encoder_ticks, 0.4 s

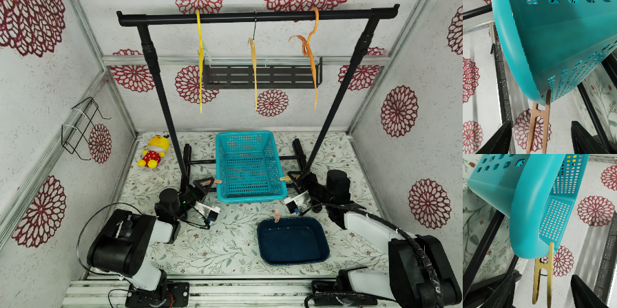R joints 9 76 31 18 -29 -114, 354 -174 157, 72 58 -38, 16 40 90, 59. L joints -12 91 17 66 30 109, 341 145 152, 73 -68 -10, 11 27 -96, 59. Camera -126 64 895, 64 0 -77, -1 -100 0
2145,2913,2401,2247,1722,746,59,1914,3081,2246,2799,2394,3287,59

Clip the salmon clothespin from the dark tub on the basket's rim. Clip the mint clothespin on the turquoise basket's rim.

2048,2834,2404,2172,1744,756,60,2006,2999,2212,2811,2389,3246,61
